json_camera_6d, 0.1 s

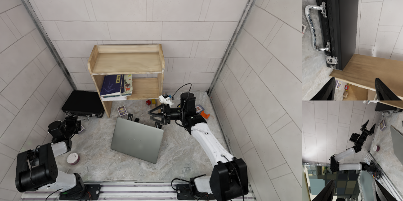R 4 73 698, -99 7 9, 11 51 86, 59. L -470 113 908, 2 -53 85, 0 -85 -53, 60. Camera 909, 0 -65 -76
{"right": {"position": [0.004, 0.073, 0.698], "rotation": [-0.014, -0.860, 0.510, 0.109, 0.506, 0.856], "gripper": 0.059}, "left": {"position": [-0.470, 0.113, 0.908], "rotation": [-1.000, -0.017, 0.018, 0.005, -0.846, -0.534], "gripper": 0.060}}

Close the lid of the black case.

{"done": true}
